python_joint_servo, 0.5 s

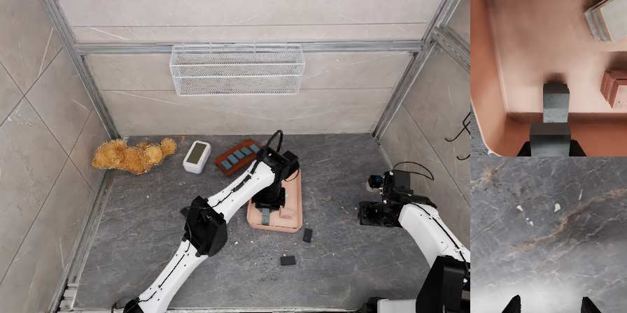R joints -12 77 50 -40 -2 -6, 297 -365 93, 38 -4 -92, -10 -99 0, 44. L joints -45 149 149 -92 0 -39, 339 -46 76, -1 1 -100, -13 -99 -1, 23. Camera -122 55 885, 65 0 -76, -1 -100 -1
right.servo_j([-0.213, 1.351, 0.868, -0.693, -0.038, -0.110])
right.gripper.move(0.044)
left.servo_j([-0.784, 2.594, 2.607, -1.599, 0.000, -0.674])
left.gripper.move(0.023)

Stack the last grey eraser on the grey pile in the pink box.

left.servo_j([-0.793, 2.565, 2.462, -1.483, 0.007, -0.674])
left.gripper.move(0.011)
